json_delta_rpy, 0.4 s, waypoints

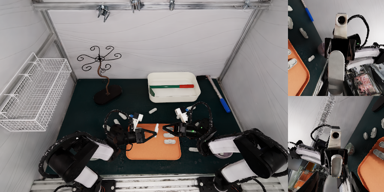R 219 -46 194, 15 99 4, 43 -3 -90, 51. L 197 15 179, 14 -99 1, -41 -5 91, 23. Camera -142 77 865, 65 -3 -76, -3 -100 1

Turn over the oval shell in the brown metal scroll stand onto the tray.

{"right": {"position": {"x": 3.3, "y": 1.9, "z": 16.6}, "rotation": {"roll": 2.0, "pitch": -3.6, "yaw": -1.1}, "grip": 0.56}, "left": {"position": {"x": 9.0, "y": -2.6, "z": 21.9}, "rotation": {"roll": -3.5, "pitch": -5.2, "yaw": 1.7}, "grip": 0.19}}
